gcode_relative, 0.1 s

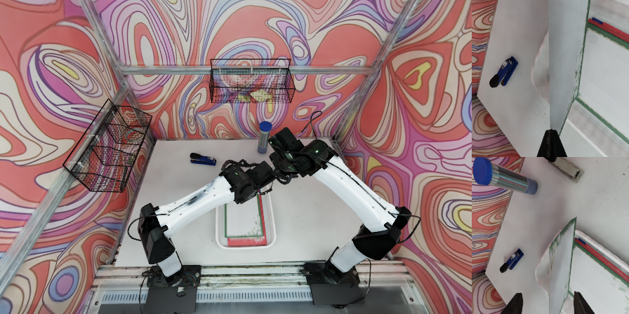R 316 -99 304, 58 6 -81, -70 -47 -54, 46. L 270 49 234, 59 8 -80, -69 -46 -55, 1. Camera -123 64 882, 64 0 -77, -1 -100 0

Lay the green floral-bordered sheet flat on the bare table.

T1 G91 G1 X4.9 Y0.6 Z-6.5 A0.0 B0.0 C0.0 S43.3
T2 G91 G1 X0.0 Y0.0 Z0.0 A0.0 B0.0 C0.0 S0.0
